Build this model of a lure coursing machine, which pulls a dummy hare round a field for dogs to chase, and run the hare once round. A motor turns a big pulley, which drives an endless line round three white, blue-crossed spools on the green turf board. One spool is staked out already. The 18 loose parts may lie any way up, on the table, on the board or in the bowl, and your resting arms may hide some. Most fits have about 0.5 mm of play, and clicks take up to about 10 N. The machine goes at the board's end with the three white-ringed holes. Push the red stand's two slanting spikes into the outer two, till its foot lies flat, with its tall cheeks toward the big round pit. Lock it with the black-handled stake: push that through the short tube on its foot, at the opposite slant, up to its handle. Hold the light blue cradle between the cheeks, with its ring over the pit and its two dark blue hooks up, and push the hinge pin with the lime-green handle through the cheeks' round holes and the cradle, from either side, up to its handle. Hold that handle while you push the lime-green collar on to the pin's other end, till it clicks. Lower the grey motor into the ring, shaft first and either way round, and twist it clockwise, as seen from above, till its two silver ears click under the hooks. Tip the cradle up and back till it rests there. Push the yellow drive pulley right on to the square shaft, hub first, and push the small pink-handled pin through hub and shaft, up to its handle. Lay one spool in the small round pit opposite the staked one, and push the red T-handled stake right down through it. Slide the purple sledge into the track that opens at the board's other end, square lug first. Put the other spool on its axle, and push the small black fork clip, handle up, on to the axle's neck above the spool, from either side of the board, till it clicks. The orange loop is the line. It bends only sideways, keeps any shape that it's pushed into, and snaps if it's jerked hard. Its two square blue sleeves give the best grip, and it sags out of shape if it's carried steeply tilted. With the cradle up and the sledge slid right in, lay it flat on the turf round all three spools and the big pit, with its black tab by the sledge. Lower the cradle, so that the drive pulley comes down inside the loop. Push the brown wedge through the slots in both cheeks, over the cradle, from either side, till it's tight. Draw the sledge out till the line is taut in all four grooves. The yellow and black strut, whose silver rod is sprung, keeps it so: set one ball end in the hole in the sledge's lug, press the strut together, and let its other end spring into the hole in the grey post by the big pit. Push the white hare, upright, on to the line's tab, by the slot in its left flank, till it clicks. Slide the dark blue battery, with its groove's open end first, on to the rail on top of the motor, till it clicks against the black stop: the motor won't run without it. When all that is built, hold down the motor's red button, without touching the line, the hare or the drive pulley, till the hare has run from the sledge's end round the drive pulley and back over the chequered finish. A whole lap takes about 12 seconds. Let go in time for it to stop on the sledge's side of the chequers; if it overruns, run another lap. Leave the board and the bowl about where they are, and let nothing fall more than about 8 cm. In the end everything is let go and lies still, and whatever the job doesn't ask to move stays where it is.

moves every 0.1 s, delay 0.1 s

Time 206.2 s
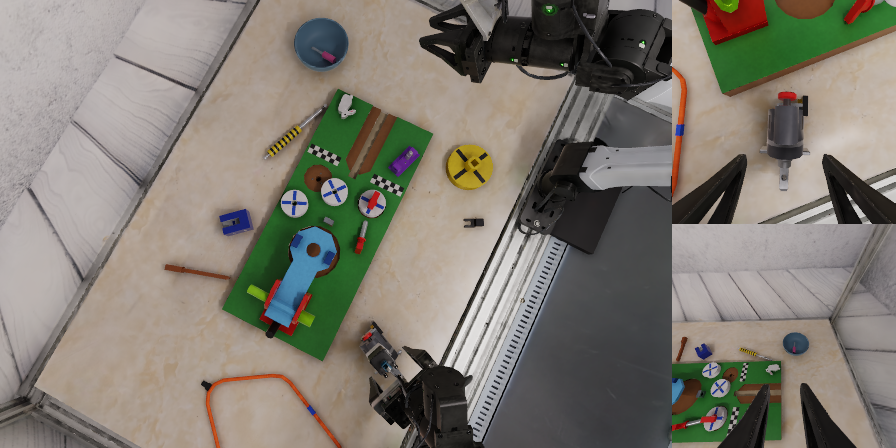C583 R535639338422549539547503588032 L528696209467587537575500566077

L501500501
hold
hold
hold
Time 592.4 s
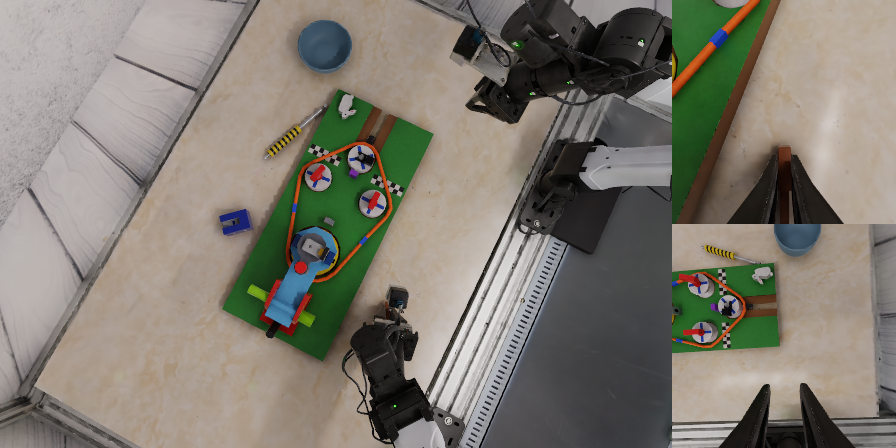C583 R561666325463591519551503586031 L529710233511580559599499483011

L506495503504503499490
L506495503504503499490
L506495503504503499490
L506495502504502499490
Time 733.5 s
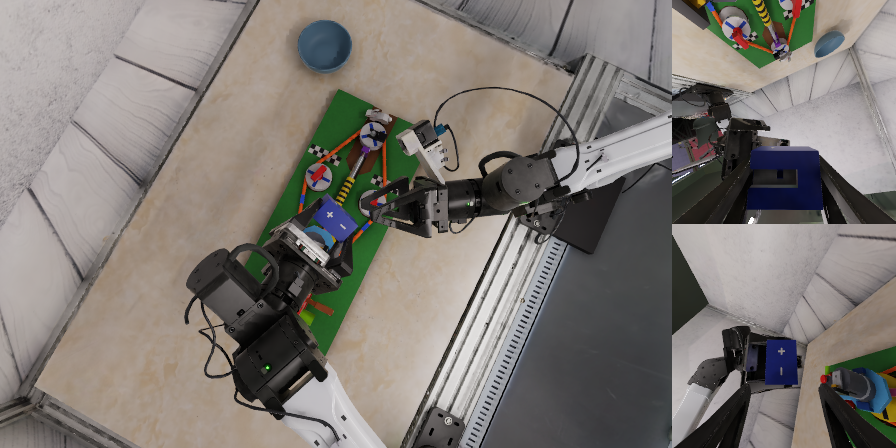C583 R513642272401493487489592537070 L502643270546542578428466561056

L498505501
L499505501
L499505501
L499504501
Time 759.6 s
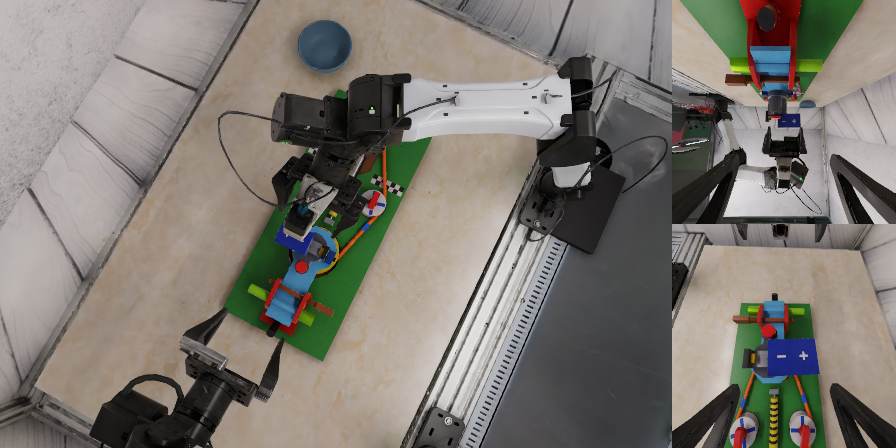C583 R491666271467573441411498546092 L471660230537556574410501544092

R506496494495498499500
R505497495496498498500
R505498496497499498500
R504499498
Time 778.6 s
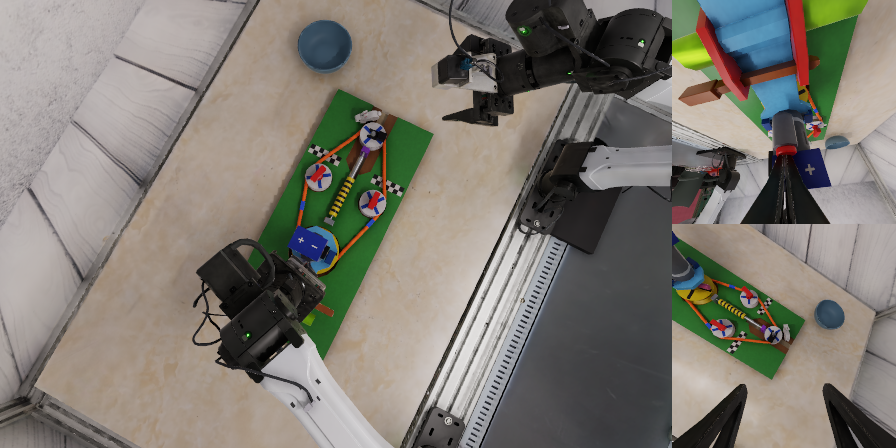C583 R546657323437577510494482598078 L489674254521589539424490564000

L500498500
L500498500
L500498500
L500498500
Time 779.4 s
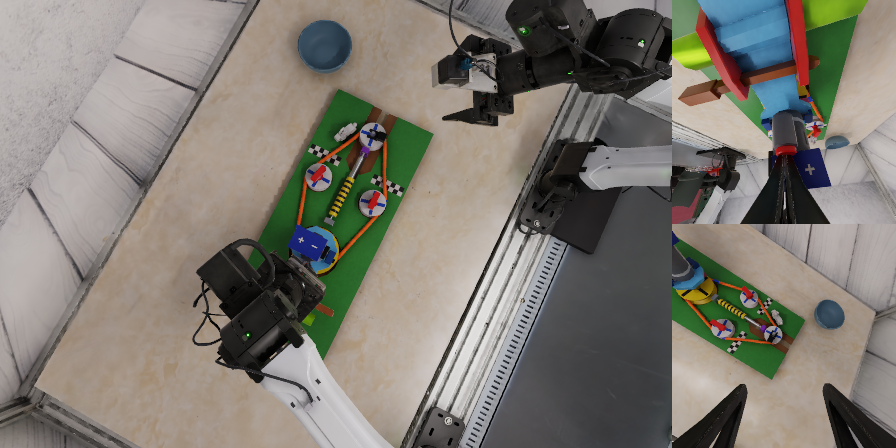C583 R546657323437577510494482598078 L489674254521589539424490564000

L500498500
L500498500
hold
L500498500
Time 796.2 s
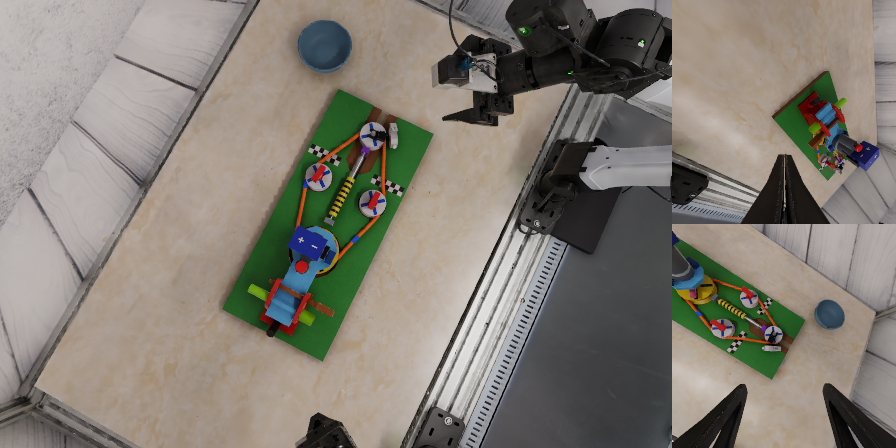C583 R546657323437577510494482598078 L495666194470590531456458579007

L501500501500500499540
L501500501500500499540
L501500500500500499540
L501500500500500499527
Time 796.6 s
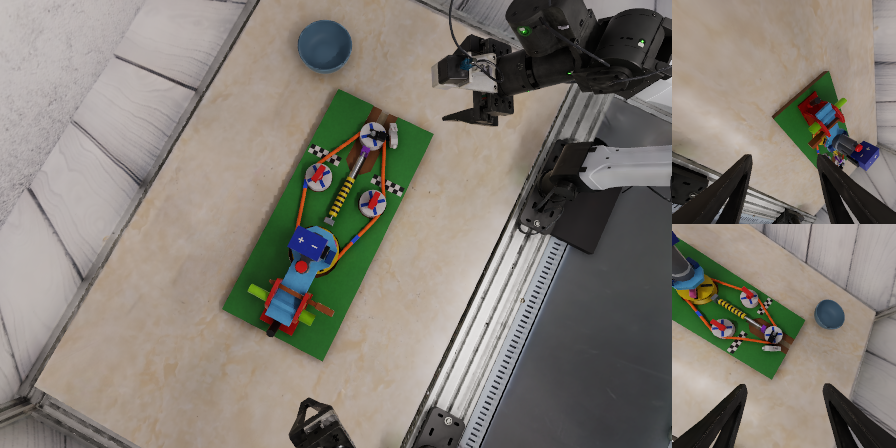C583 R546657323437577510494482598078 L495666194470590531456458579074

L501500500500500499511
hold
hold
hold
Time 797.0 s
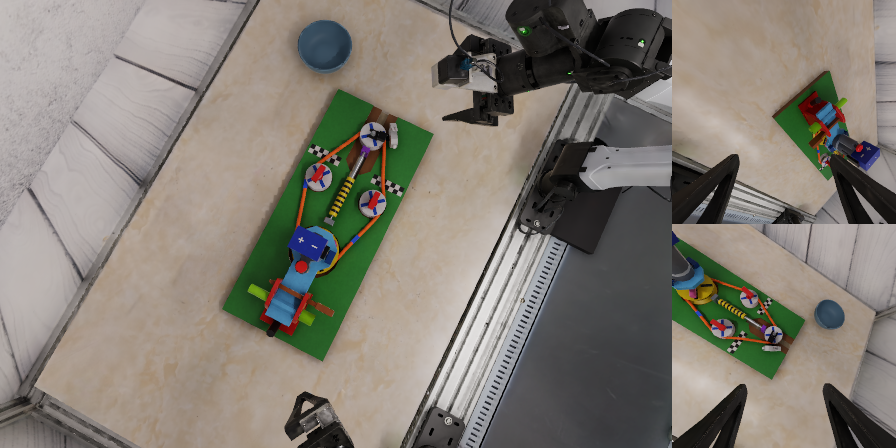C583 R546657323437577510494482598078 L495666194470590531456458579092

hold
hold
L499498501
L499498501
L499498501
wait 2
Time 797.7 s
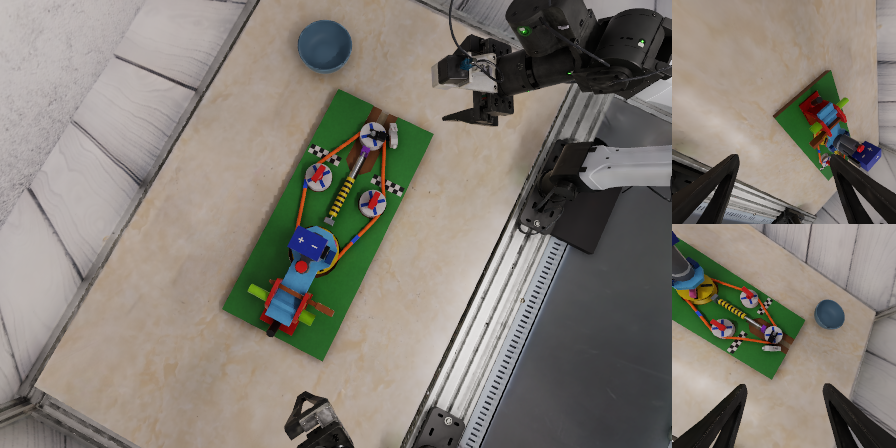C583 R546657323437577510494482598078 L495666194471590531456459580092

hold
hold
hold
hold
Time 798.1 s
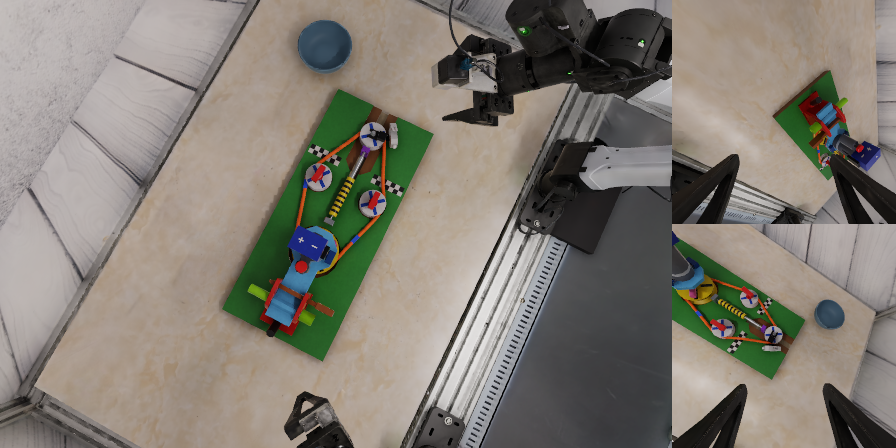C583 R546657323437577510494482598078 L495666194470590531456458580092

hold
hold
hold
hold
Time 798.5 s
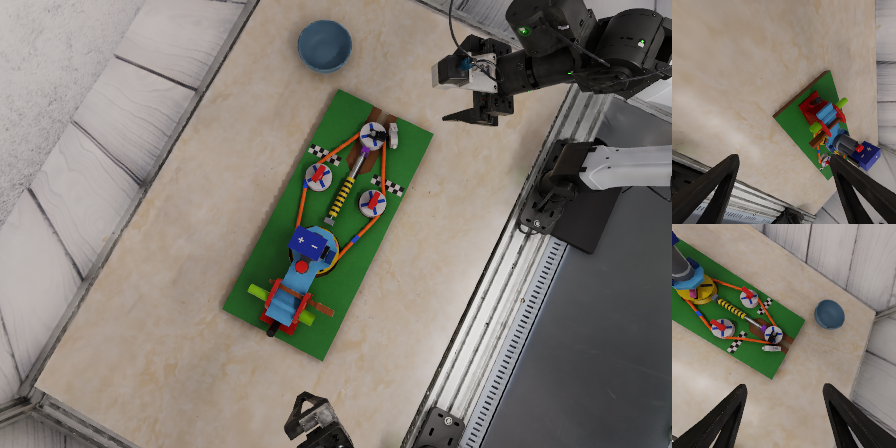C583 R546657323437577510494482598078 L495666194470590531456458580092

hold
hold
hold
hold
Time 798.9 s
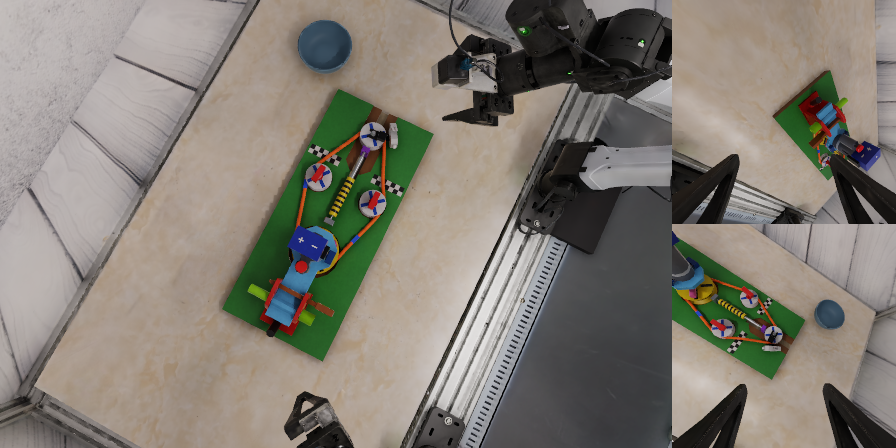C583 R546657323437577510494482598078 L495666194470590531456458580092

done
